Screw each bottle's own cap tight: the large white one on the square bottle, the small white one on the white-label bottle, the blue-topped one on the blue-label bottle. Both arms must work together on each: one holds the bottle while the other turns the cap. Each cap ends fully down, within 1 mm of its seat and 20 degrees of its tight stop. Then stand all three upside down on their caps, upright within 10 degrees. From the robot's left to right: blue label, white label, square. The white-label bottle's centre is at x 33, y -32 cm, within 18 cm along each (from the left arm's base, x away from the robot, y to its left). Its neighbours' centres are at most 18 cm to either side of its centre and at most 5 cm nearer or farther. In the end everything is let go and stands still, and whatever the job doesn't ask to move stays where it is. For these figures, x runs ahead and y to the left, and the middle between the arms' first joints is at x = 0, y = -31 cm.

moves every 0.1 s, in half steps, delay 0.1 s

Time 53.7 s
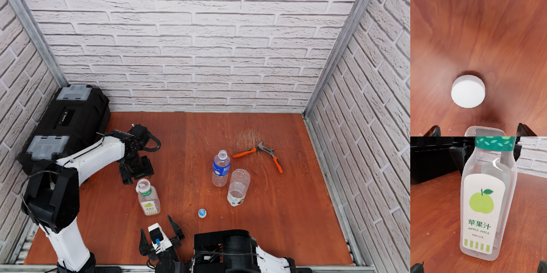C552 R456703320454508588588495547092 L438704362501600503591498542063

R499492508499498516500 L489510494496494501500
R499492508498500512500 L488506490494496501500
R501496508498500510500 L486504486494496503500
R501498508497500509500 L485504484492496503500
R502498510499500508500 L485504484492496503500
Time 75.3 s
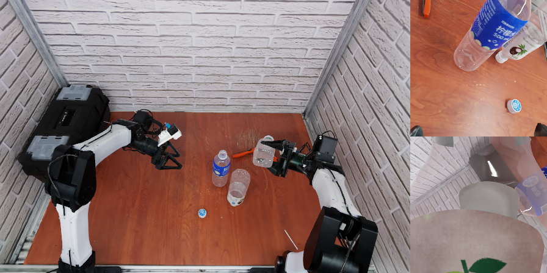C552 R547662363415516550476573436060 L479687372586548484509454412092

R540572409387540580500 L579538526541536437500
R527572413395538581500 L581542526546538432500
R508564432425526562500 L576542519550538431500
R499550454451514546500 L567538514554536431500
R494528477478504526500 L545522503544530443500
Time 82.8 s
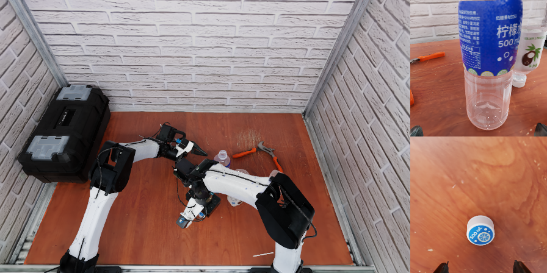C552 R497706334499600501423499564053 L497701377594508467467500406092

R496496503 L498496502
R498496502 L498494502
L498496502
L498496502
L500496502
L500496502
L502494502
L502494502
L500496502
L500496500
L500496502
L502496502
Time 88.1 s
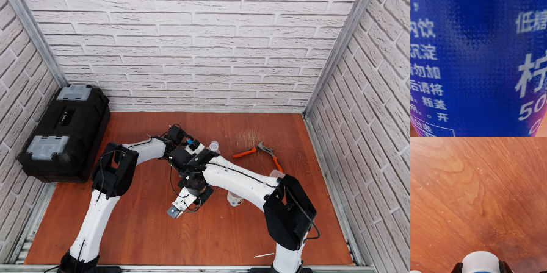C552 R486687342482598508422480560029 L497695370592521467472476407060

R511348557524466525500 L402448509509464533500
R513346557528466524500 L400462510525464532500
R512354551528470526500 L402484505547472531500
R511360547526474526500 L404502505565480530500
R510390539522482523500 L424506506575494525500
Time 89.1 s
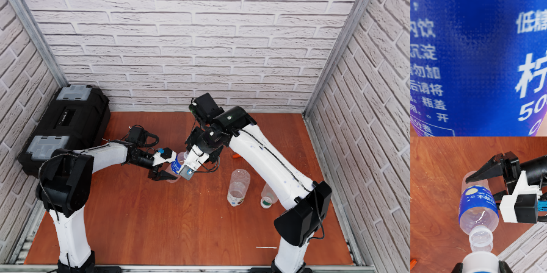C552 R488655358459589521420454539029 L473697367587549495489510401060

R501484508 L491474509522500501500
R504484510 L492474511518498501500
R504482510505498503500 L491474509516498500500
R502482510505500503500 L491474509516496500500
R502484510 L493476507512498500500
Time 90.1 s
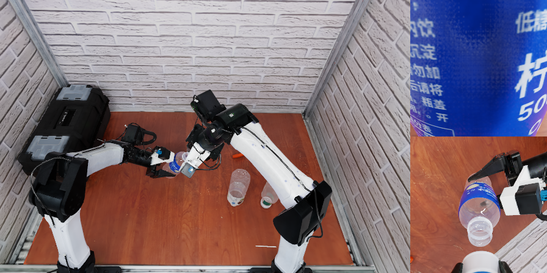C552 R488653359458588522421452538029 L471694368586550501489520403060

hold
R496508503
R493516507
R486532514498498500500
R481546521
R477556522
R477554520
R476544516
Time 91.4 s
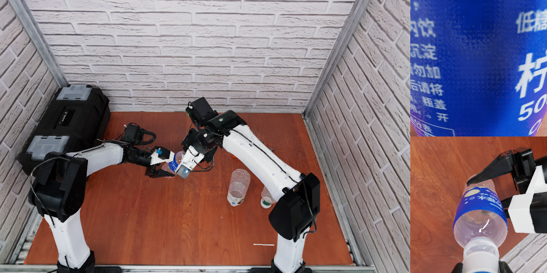C552 R484664364457588522421452537029 L470695369585552502491519402060

R486530504490516502500 L505494495501504496500
R488530502481534507500 L505494495501504496500
R488528502468562513500 L507494495501504496500
R488528502458582519500 L507494495501504496500
R488528502451596522500 L507494495501504496500
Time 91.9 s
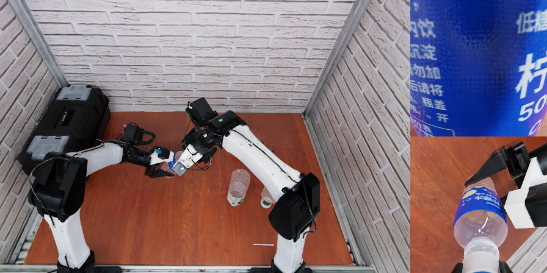C552 R483664364456587522438453563029 L470695369585552502491519402060

R490528502447604524500 L507494495501504496500
R492526501445608525500 L506494497
R492526501445610525500 L504494497
R492524501445610525500 L504496497
R492524501445610525500 L502496500
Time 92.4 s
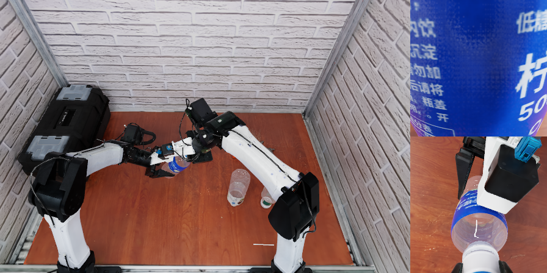C552 R483665364456587521489471595029 L470695369586552502490519402060

R492522501445610525500 L502496500
R492522501445612525500 L502496500
R492522503445612525500 L502496500
R492522501443612525500 L502496500
R492522503445612525500 L502496500
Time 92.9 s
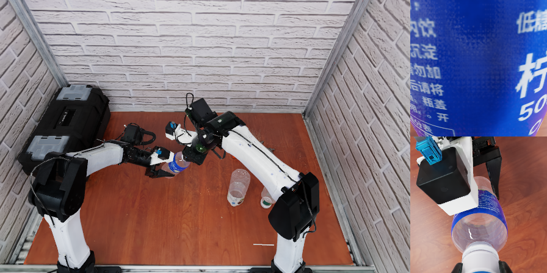C552 R483665364456588521557509581029 L471695368586551501490519402060

R492522503445612525500 L502496500
R492522503445612525500 L502496502
R490522504443614525500 L502496502
R500500500500500500500 L503496504
R500500500500500500500 L503496506
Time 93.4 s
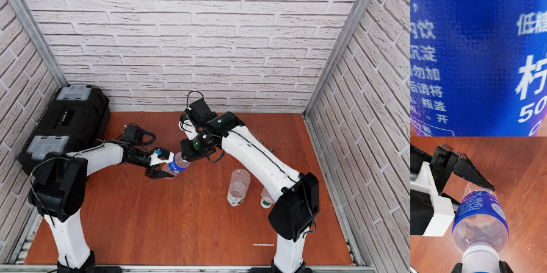C552 R483664363457588521583530547029 L471694368586551501490519402060

R500500500504492497500 L501496508
R495504497
R495504497
R493506497494510503500
R494508499489520506500
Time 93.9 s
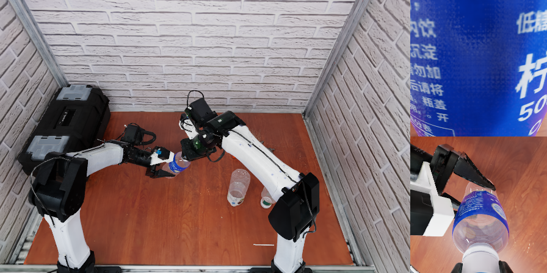C552 R483664363457588521583529548029 L471694368586550501490519402060

R494508499485528508500
R494508499483532509500
R500500500500500500500
R500500500500500500500 L499500504
L499500504
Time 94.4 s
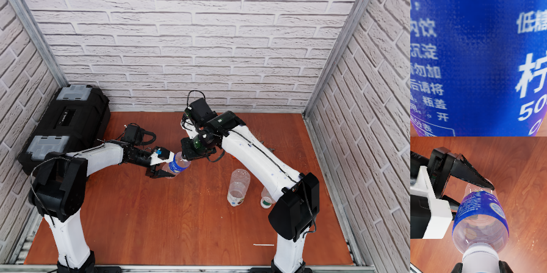C552 R483664363457588521585531543029 L471694368587550501490519402060

hold
hold
R500498498500500500508 L498500502499500494508
R502494498 L498500502498502486500
R502496498 L500500502496504474500
L500502498494508462500
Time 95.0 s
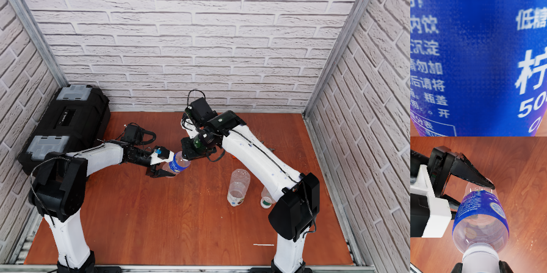C552 R483663364457588522584531544029 L471693369588547501490521403061

R499502496 L501506494492510459500
R497502494 L501506492492510459500
R497502494 L498508490493508469500
R497502494 L498508490495506479500
R499502496 L497508492496504486500
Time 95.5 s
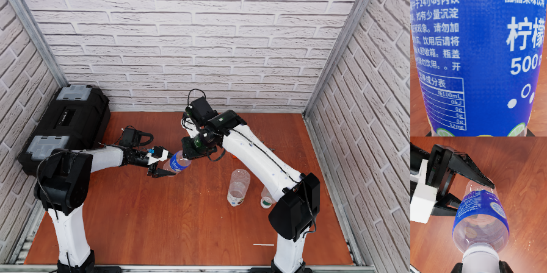C552 R484663364457588522585530544029 L472692369596528496490521403061

L497510492495502491500
R499502496496502503524 L496510490495502493500
R497502496496502503523 L494512489493502495500
R500502500500500500514 L495520491490500502500
R503498506 L493534493487494508500
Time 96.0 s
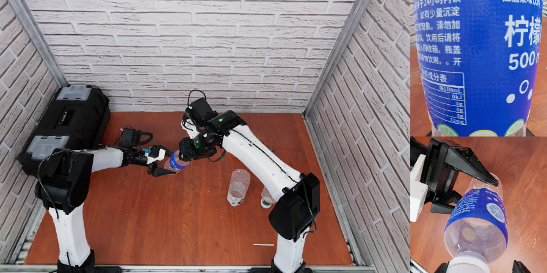C552 R483664363456587519584534542052 L472689368598520493488525404061

R505498507506500497500 L491536495485494510500
R503498508506500497500 L492532499487494510500
R509490503506500497500 L495522505491494509500
R512480502 L495512507495494509500
R523458494 L501504504489496506500
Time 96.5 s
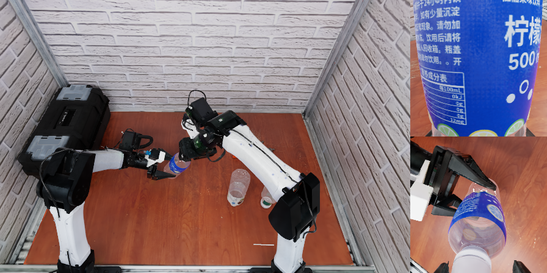C552 R483664363457588520585532542052 L472693367597522493488519403061

R533436489 L506496499479496505500
R551422488506500499500 L519486489448496504500
R565420488508502497500 L530476483424496506500
R578438484507504493500 L539468478398494508500
R585452485509506491500 L546464469380494511500
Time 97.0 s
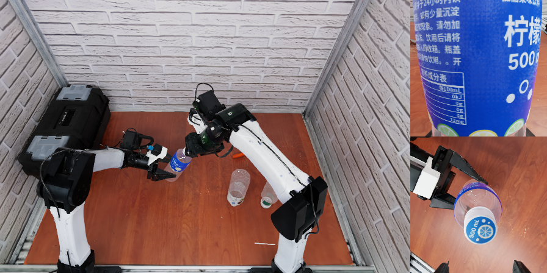C552 R493654362459589522587530539052 L475691366596524489493480402061

R583462487513506492500 L545466463367492515500
R581468489515508494500 L542464461361490518500
R578476492515508494500 L541464461358490522500
R572474497519508495500 L539464462358490524500
R569474501522508497500 L539462464359490528500
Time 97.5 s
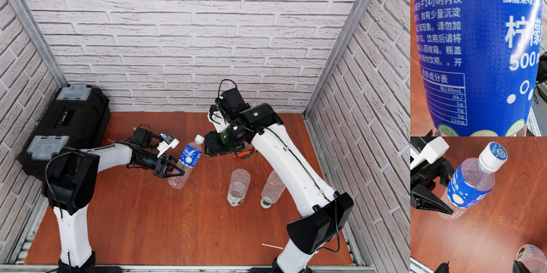C552 R508651359464589530590525534052 L482686361594524477509415449061

R565472502526508498500 L539464462359490530500
R564470506530508497500 L538464460360490534500
R564468508532510499500 L538464458360490538500
R566466510534510499500 L538460458361490542500
R567466512536512496500 L538460458363490544500
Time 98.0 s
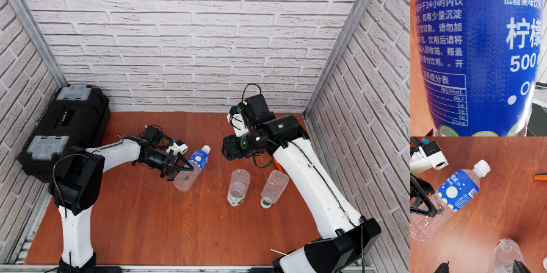C552 R520649358468585542593520530052 L488683357591522466530407520061

R569464512538512496500 L536460456363488546500
R571464511540514496500 L536462456362490550500
R581462512545516493500 L539454453364492550500
R585458511549520490500 L543444451366494547500
R587454511551522488500 L533468454390496537500
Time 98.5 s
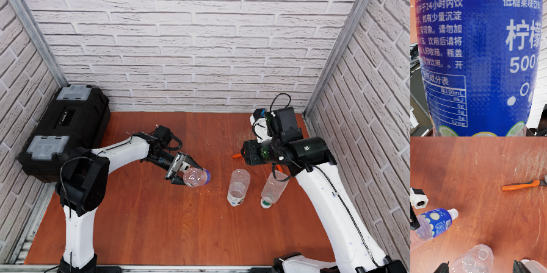C552 R537646356477574563597512521052 L495679349587519455549468581061

R585452511553522488500 L527492463413498528500
R567456514545518489500 L515508477446500517500
R547462517537512490500 L508520487467502507500
R523464521525506492500 L506522489480502501500
R513472518517502495500 L506518487488502498500
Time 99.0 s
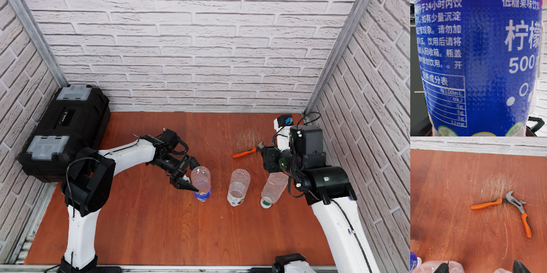C552 R548643356487563577599504513052 L497682346586516452549497587061

R508476515514502496500 L506508487491502495500
R506480511512502496500 L506502489495504495500
R506480511510502496500 L507496491495504495500
R505482509510500496500 L507496491495504495500
R503484508508500499500 L507496491495504495500
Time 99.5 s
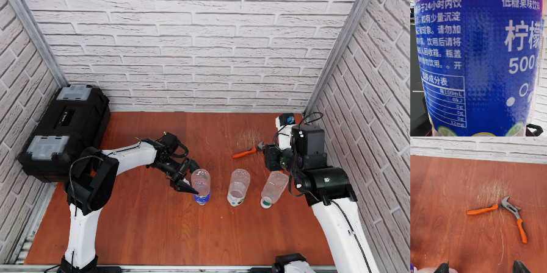C552 R548641357488560579599502513052 L497685346586515452549498587061

R503488506506500499500 L507496491495504497500
R502490502 L507496491
R502494500 L507496491
R502496500 L507496491
R500496498 L507496491
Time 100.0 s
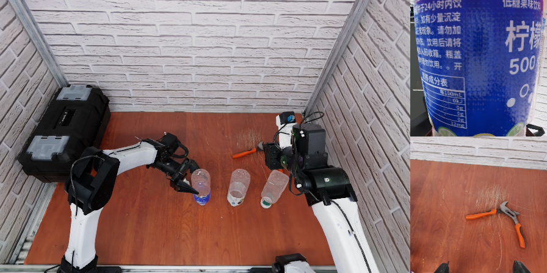C552 R548640358489559580599501513052 L497685346586514451549499587061

R500496498 L505496493
L503496495
L500496500
L500496500
L500496502
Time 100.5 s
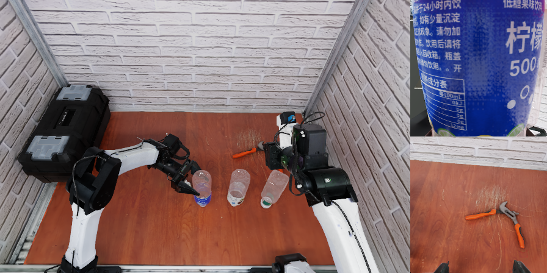C552 R549640358489558580599501513052 L498685344586513450550500586061

L500496502
L500496502
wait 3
L500498502502498500532
L500498502502498500532
L498500500502500500518
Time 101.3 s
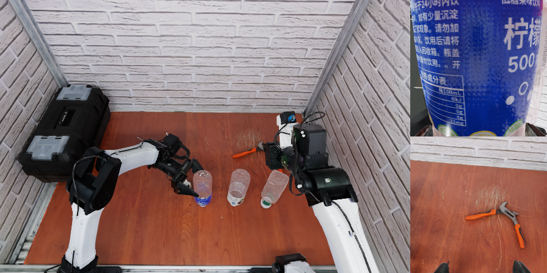C552 R549639358489558581599501513052 L498684345586512450550499587092

L497498496
L497498496
hold
L488494504502496500500
L479492511502494500500
L455482523502484500500
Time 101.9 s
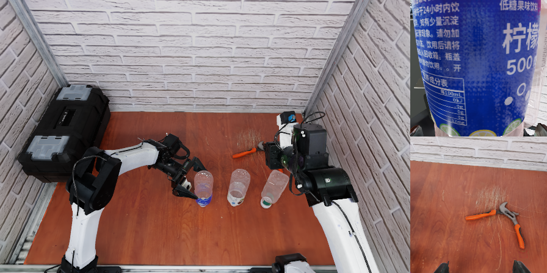C552 R549639358489558581599501513052 L497685345586512451549500587092

L431472537502476500500
L406466545502470500500
L399464550504466501500
L409476539503472504500
L421484525501478506500
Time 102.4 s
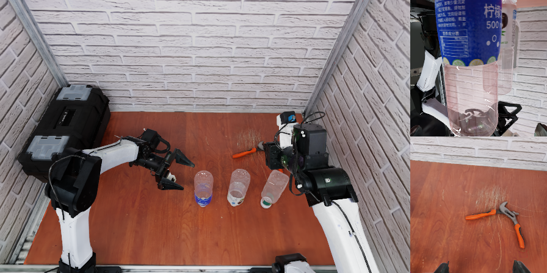C552 R549640358489558580599501513052 L480679354594512468532499595092

L448492514501486508500
L464496504501492508500
L480496499503496508500
L488498498505498505500
L492500499505498505500
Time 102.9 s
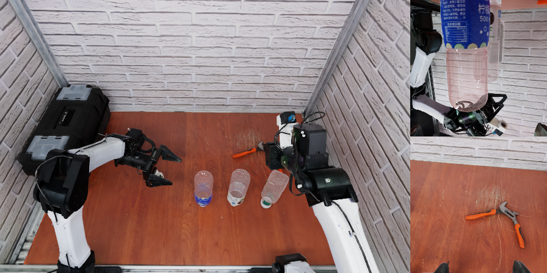C552 R549640358489558580599501513052 L474678355596513474526501596092

L492500501505498505500
L492500501505498505500
L492502501503498506500
L492502501503498506500
L496504499
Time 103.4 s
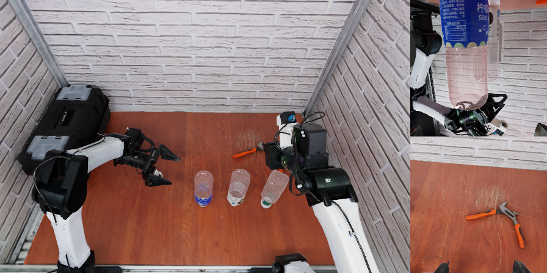C552 R549640358489558580599501513052 L473678356596515475526499597092

L498504498
L500504498
hold
hold
hold
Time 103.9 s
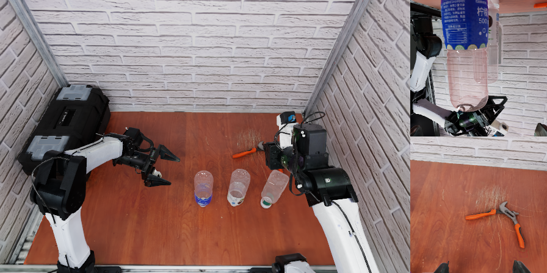C552 R549640358489558580599501513052 L473678356595516475525499597092

hold
hold
hold
hold
hold
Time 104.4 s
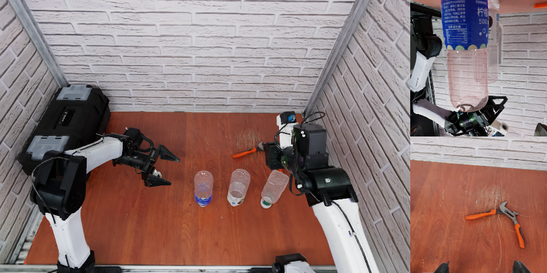C552 R549640358489558580599501513052 L473678356595516475525499597092

hold
hold
hold
hold
hold
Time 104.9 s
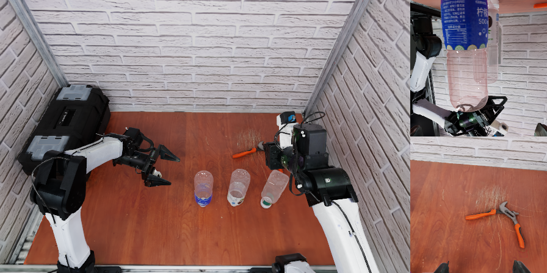C552 R549640358489558580599501513052 L473678356596516475525499597092

done
